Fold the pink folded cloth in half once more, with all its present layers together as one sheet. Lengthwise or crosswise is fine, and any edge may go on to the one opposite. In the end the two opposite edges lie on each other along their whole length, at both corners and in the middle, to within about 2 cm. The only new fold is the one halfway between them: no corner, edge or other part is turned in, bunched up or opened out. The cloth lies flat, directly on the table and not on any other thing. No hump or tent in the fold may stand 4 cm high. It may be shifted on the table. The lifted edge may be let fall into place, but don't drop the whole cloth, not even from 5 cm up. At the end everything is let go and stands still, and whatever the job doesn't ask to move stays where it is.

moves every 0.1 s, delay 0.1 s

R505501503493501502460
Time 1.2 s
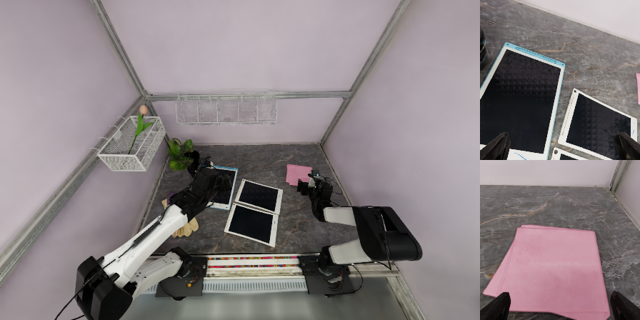C550 R595679360513544589599496487081 L476650343522559578594466500091

R510502505486502504460
R515500509481503505469
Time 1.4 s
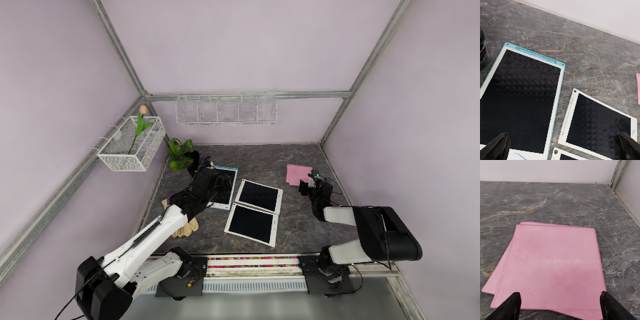C550 R596681361514549586599496486050 L476650343522559578594466500091

R515498509479504507489
R513505504476503508494
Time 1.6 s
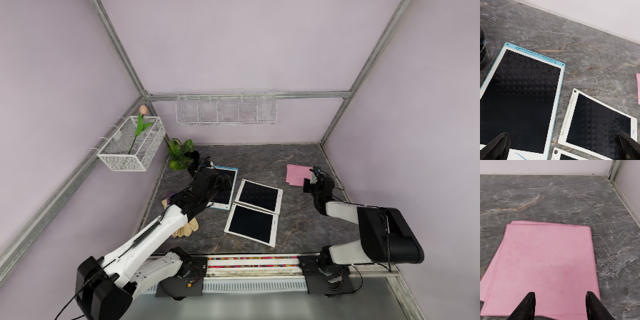C550 R599678365515555582599497484040 L476650343522559578594466500091

R512512499473503509500
R507516494478502507500
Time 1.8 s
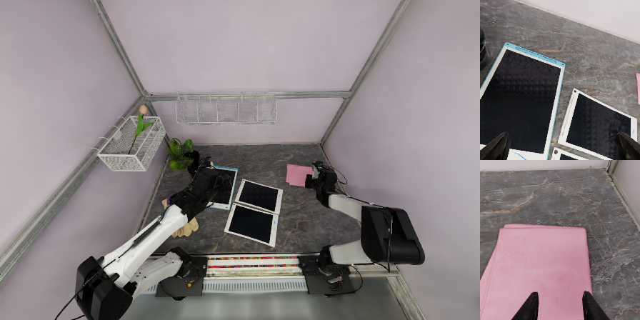C550 R603677367515565575598499482040 L476650343522559578594466500091

R505518493478502507500
R504517492479502506500
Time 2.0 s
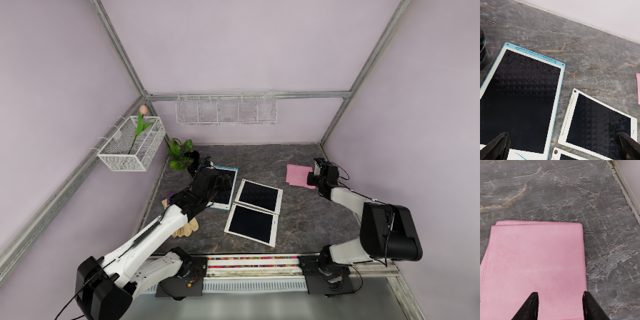C550 R603679366513573567598499481040 L476650343522559578594466500091

R506510498481502506500
R505505498487502505500
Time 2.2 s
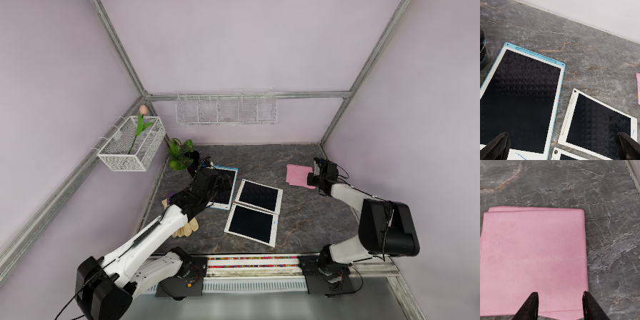C550 R604680367513577562598499480040 L476650343522559578594466500091

R504506496488502505500
R504507496487502505500
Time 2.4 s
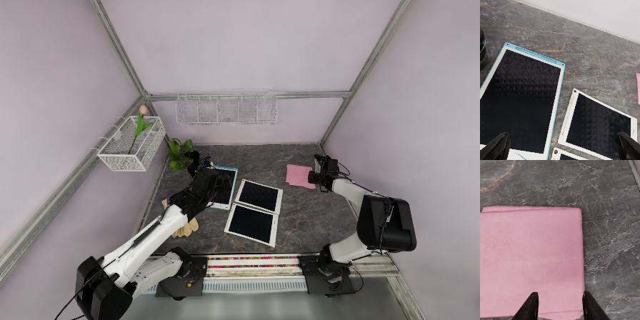C550 R605680367512580558598500480040 L476650343522559578594466500091

R506505500487502505500
R507503501487502505500
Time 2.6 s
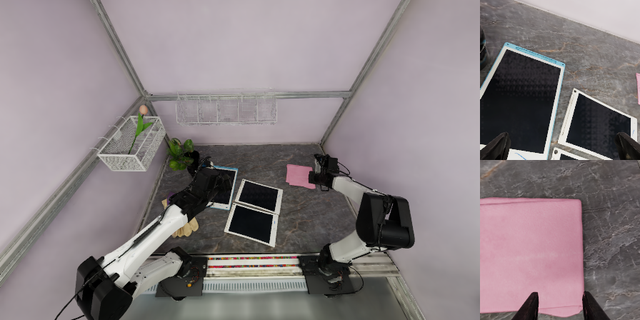C550 R606681367511584553598500479040 L476650343522559578594466500091

R504503498490502504500
R501503496493501503500
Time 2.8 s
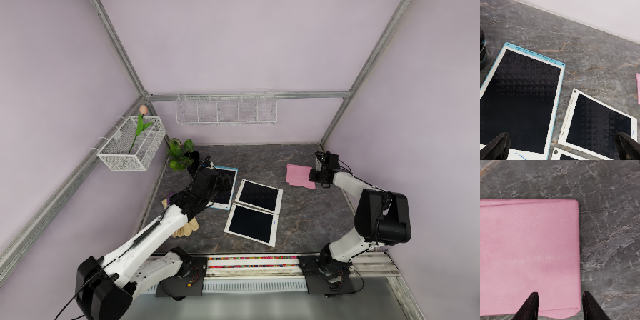C550 R608681368511586549597500478040 L476650343522559578594466500091

R498504494495501502500
R499502497497501502500
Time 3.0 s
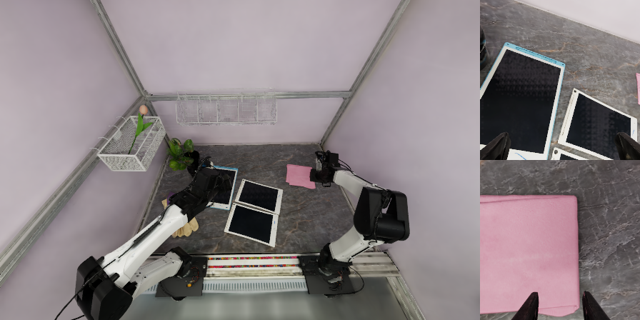C550 R607682367510588546597500478040 L476650343522559578594466500091

hold
hold
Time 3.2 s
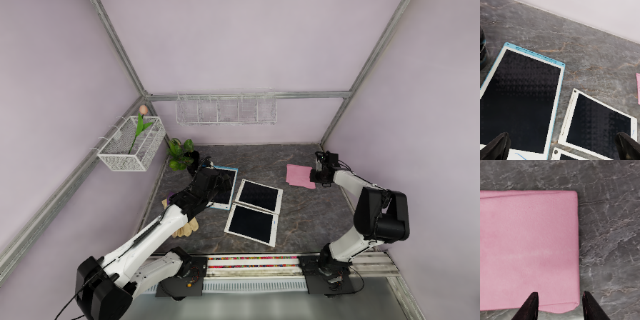C550 R607682367510588546597501477040 L476650343522559578594466500091

hold
hold
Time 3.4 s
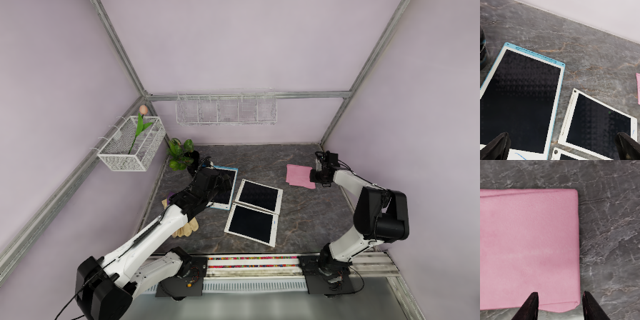C550 R607682367510589545597501477040 L476650343522559578594466500091

hold
hold
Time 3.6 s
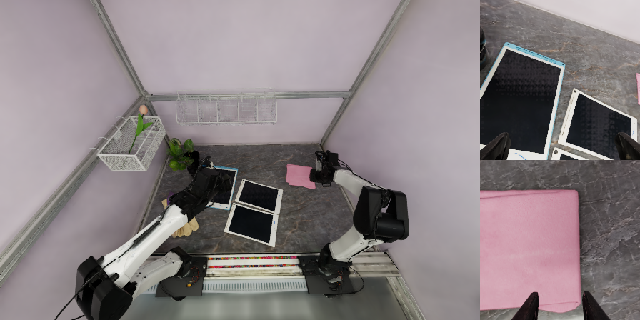C550 R607682367509589545597501477040 L476650343522559578594466500091

hold
R508510505
R514517510
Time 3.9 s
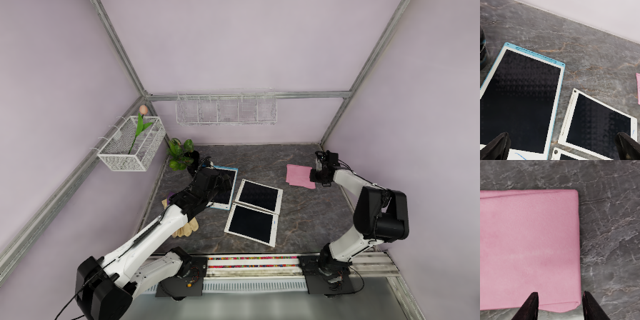C550 R608683367509589544597502476040 L476650343522559578594466500091

R516520512
R512518512502498499500
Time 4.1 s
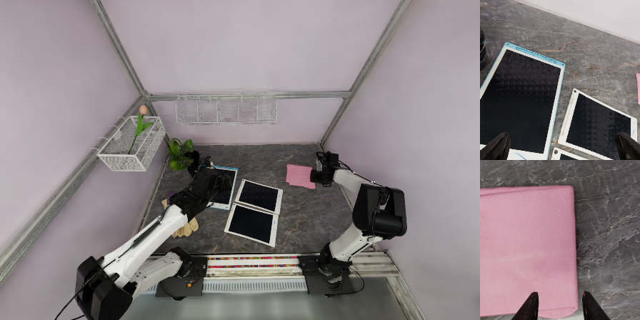C550 R611688367509590542597502474040 L476650343522559578594466500091

R506513512504496498500
R503510512505496498500
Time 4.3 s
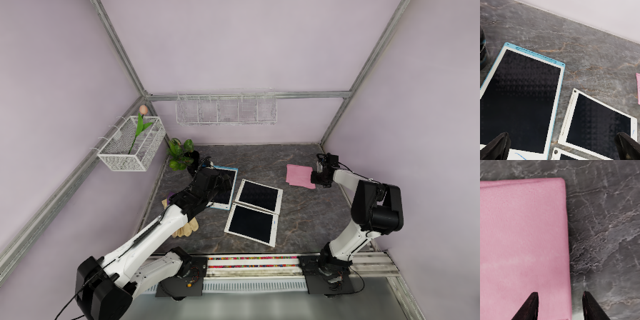C550 R612690368509590542597503474040 L476650343522559578594466500091

R503510509504496498500
R502509505503497498500
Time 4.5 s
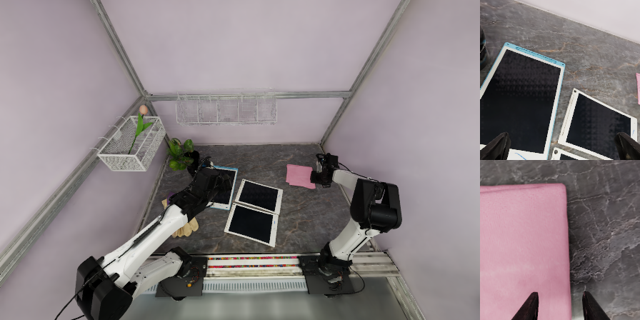C550 R612691370509589544597503475040 L476650343522559578594466500091

R501510502502497498500
R500511500501497498500
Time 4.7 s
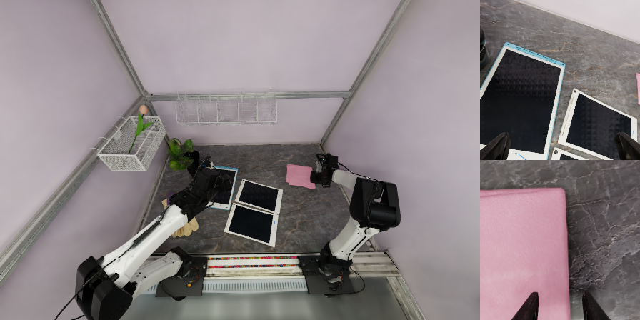C550 R613692371509589545597503475040 L476650343522559578594466500091

R499513499
R499514498
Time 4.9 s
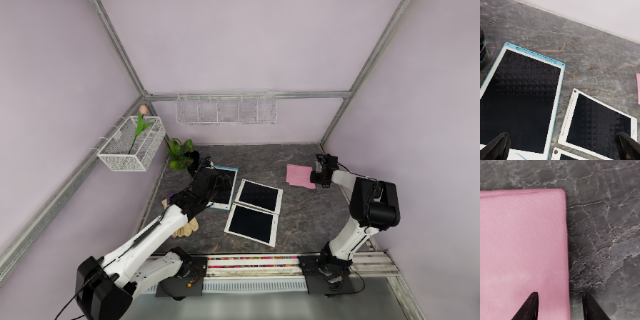C550 R613694371509589545597503475040 L476650343522559578594466500091

R499514498
R499510498
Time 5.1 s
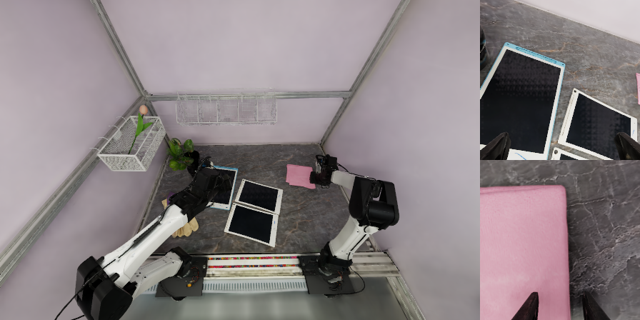C550 R613694371509589545597503476040 L476650343522559578594466500091

R499509498
R499509497
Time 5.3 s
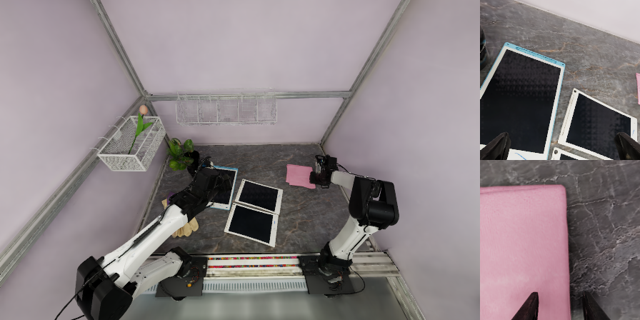C550 R613694371509589546597503476040 L476650343522559578594466500091

R499509497
R499509496
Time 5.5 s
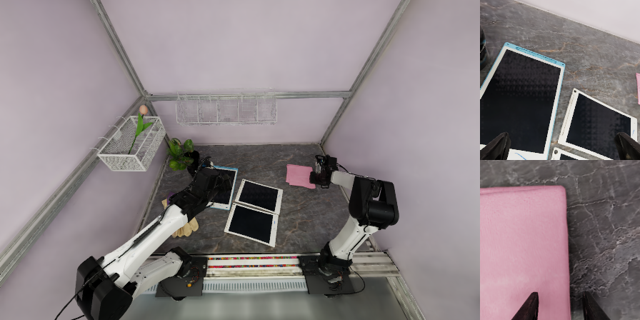C550 R613694372509588546597503476040 L476650343522559578594466500091

R499509496
R499508496
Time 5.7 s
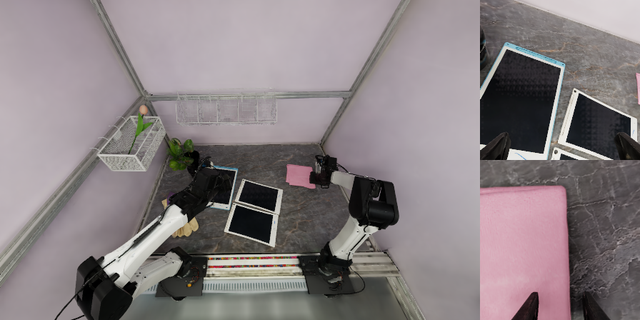C550 R613695372509588546597503476040 L476650343522559578594466500091

R499508496
R499508496
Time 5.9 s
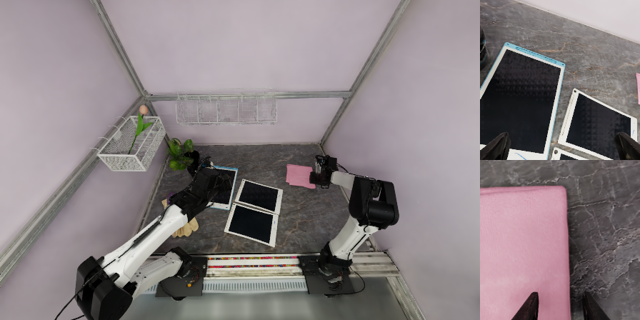C550 R613695372509588546597503476040 L476650343522559578594466500091

R499508496499499499460
R499508496499499499460
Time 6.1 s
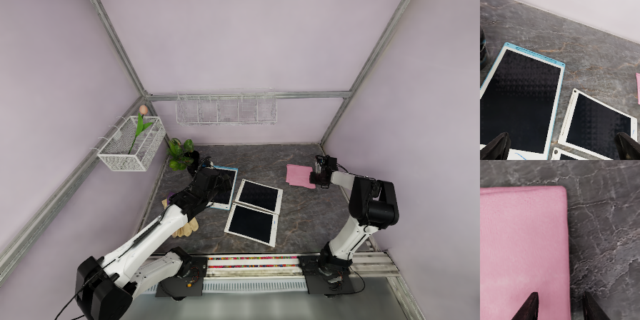C550 R612694372507588548597504478018 L476650343522559578594466500091

R501509493498500498483
R500508493497500499492
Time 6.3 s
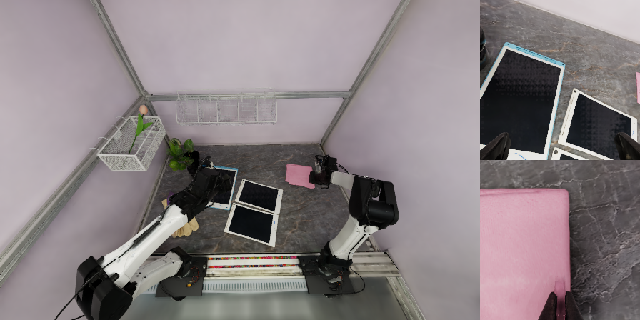C550 R612695372508587548597503477009 L476650343522559578594466500091

R500508493497499499492
R500507493497499499492
